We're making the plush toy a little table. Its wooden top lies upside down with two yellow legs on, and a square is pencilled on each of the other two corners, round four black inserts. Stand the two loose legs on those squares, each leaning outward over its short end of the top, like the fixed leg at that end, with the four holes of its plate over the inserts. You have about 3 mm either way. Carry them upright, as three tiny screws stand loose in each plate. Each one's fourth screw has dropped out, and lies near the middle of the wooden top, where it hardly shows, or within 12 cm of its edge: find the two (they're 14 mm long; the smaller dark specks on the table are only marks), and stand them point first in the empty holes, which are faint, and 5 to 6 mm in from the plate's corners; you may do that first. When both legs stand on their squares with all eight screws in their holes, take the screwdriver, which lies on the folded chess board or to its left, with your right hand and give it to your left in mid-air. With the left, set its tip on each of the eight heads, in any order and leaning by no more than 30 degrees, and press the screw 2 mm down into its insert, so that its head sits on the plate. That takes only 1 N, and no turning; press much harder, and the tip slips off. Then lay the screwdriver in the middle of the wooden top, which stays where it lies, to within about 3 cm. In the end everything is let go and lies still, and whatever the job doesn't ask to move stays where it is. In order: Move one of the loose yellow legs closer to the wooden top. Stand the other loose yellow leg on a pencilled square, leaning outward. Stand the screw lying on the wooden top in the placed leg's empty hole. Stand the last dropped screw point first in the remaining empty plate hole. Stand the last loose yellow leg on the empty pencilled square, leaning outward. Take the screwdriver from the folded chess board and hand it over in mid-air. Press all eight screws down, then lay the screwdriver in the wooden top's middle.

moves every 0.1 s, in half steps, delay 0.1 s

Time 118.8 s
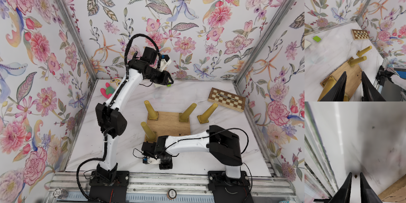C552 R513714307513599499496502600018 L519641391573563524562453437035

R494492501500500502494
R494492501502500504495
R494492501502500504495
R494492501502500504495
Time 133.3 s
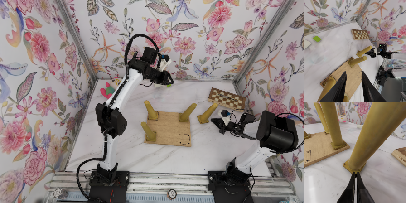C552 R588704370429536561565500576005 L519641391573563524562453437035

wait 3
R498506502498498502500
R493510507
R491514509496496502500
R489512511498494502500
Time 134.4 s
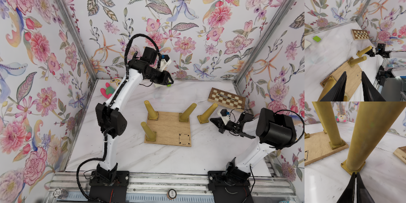C552 R588707372428536559564502577005 L519641391573563524562453437035

R490508503
R492506499
R490504499
R490506497498498500500
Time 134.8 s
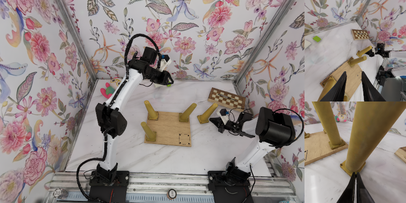C552 R588707373427537558563503577005 L519641391573563524562453437035

R490506497
R490506497
R490506497
R490506497
R492506495
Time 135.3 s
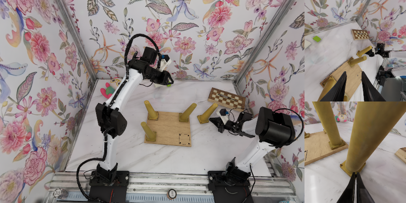C552 R587707373427536558563502578005 L519641391573563524562453437035

R496506498
R498504496
R498504498
R498504498
R500504498
R500504498
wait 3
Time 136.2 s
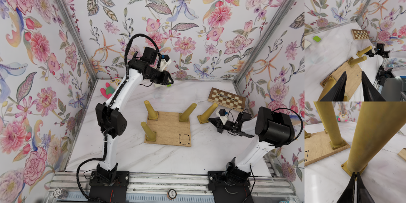C552 R586708372426537557562503578005 L519641391573563524562453437035

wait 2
R500502500498500502500
R500504498
R500506498496500502500
R500506498
R500506498496500502500
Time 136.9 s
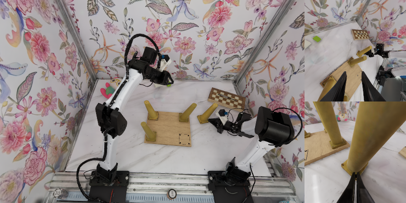C552 R586709372427537557562504578005 L519641391573563524562453437035

R500508498
R500510496496500502500
R498512496494500503500
R500500500500500500500
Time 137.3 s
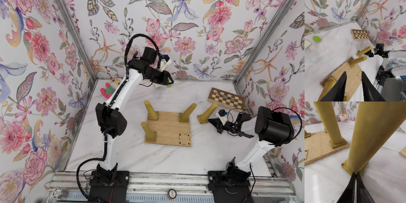C552 R586709372426537557562505578005 L519641391573563524562453437035

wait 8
R500502500
R500504500
R500508500
R500510500
R500510500
R500510500
R500510498
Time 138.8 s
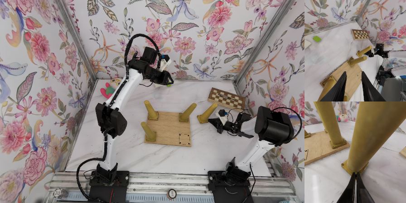C552 R586709372426536557562504578005 L519641391573563524562453437035

R500510498
R500508498
R498508498
R500500500500500500500
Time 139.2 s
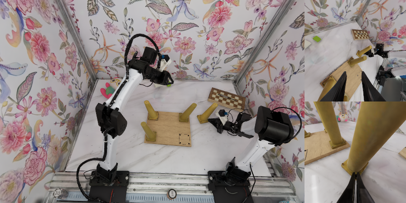C552 R586709373426536557562503578005 L519641391573563524562453437035

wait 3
R500500500
R500502500
R500502502
R498504502
R498506502
R498508502
R498510500
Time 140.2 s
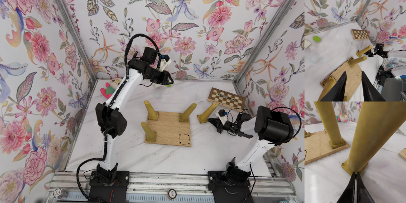C552 R586709373426535557562503579005 L519641391573563524562453437035

R498512498
R500500500500500500500
hold
hold
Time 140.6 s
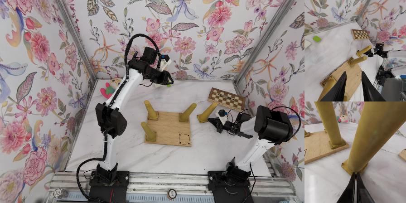C552 R586709373426534557561501579005 L519641391573563524562453437035

hold
R500498500500500500500
R502494502502500498500
R502494502
R502494502
R502494502
R502494502
R500494502
R500494502
R500494502
R500494502
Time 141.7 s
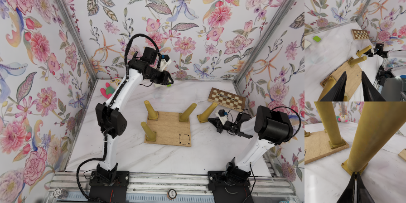C552 R586709373426535557562501579005 L519641391573563524562453437035

R502494502
R502496502
R500496502
R500496502
hold
R500500500
R500502498500500502500
R498504498
R498506498498500502500
R498508496
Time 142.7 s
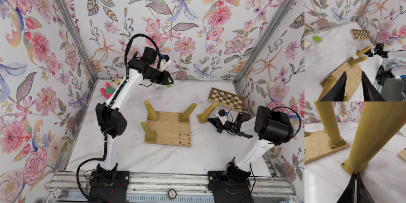C552 R586709373426535558562501578005 L519641391573563524562453437035

R498512496496500504500
R498514496496500504500
R497516494494500503500
R497516494494500503500
R499516494494500503500
R499516494494500503500
R497516494494500503500
R497516494494500503500
R500500500500500500500
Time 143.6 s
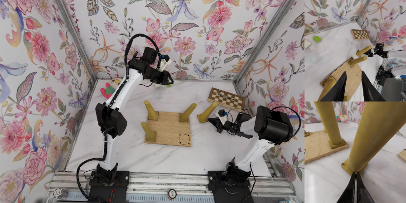C552 R586709374426534557561501579005 L519641391573563524562453437035

R500500500
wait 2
R500504500
R500504502
R500506502
R500508500500500500500
R498510500
R498512500
R498514498
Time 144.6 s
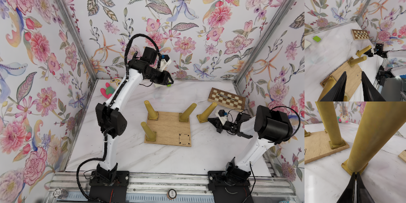C552 R586709374425533557561500579005 L519641391573563524562453437035

R500500500500500500500
hold
hold
hold
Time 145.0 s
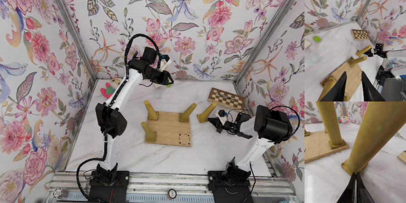C552 R586709374425533558561499579005 L519641391573563524562453437035

R500502500
R500502502
R500504502500500500500
R500506502
R500508502
R500510502
R498512500
R498516500
R498514498
R500514498
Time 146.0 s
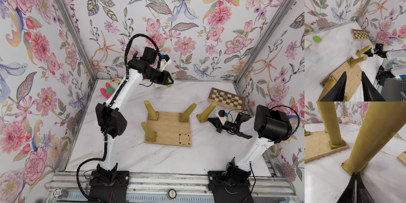C552 R586709374425532558560497580005 L519641391573563524562453437035

R500500500500500500500
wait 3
R500496502502500500500
R502490502504500498500
R502490502
R502490502
R502492502
R502492502
R502492502
R502492502
R502492502
R502492502
R502492502
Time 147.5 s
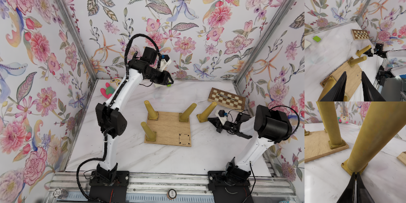C552 R586709374425532558561497579005 L519641391573563524562453437035

R500494502
R500494502
R500494502
R500494502
R500494502
R500494502
R500494502
R500494502
R500494502
R500496502
R500496502
R498496502
R498496502
R500496502
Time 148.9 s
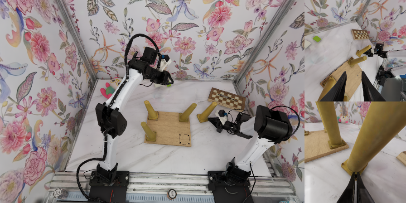C552 R586709375426532559561496579005 L519641391573563524562453437035

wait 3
R498492502
R498488504504498500500
R498490504
R498496502
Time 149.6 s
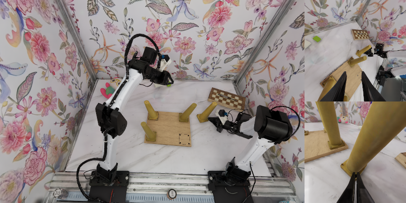C552 R586708375426532559561495579005 L519641391573563524562453437035

hold
R498502500498498502500
R498504500
R498504500
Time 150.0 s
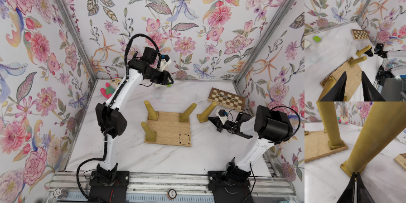C552 R586708375426532559561494579005 L519641391573563524562453437035

R498504500
R498504500
R498504500
R498504500
R498504500
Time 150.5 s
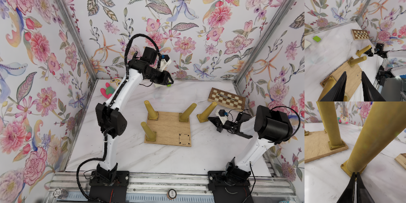C552 R586708375425532559560495580005 L519641391573563524562453437035

R498504500
R498506500
R498506500
R498506498
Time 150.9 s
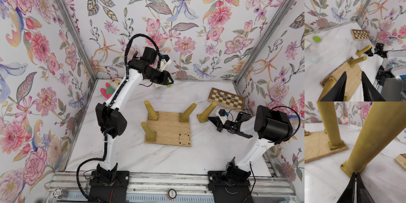C552 R586708375425532558560495580005 L519641391573563524562453437035

R498504498
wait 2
R498504498
R498506498498500502500
R498508498496500502500
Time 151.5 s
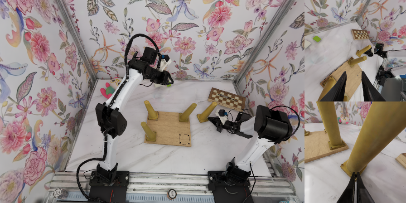C552 R586708375425532558560496580005 L519641391573563524562453437035

R498508498
R498508498496502502500
R500510498
R500510496
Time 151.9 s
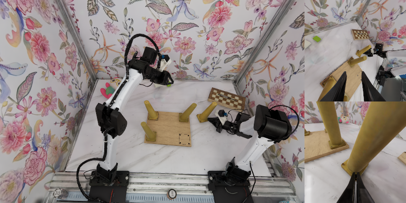C552 R586709375425532557560498580005 L519641391573563524562453437035

R500512496496502502500
R500508496
R500506496
hold
